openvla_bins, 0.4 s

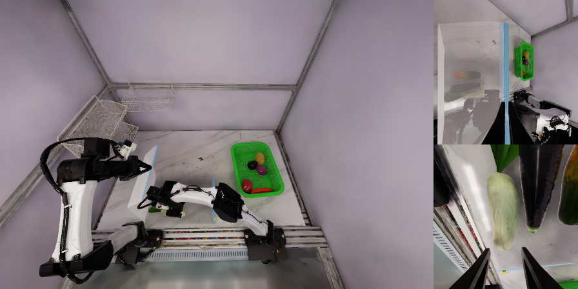R -195 339 800, 0 63 78, 10 -77 63, 49. L -282 96 635, 58 10 81, 76 -43 -49, 3. Camera 911, 2 -63 -78

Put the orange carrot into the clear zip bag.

175 96 107 122 118 119 133 128 128 128 128 128 128 0
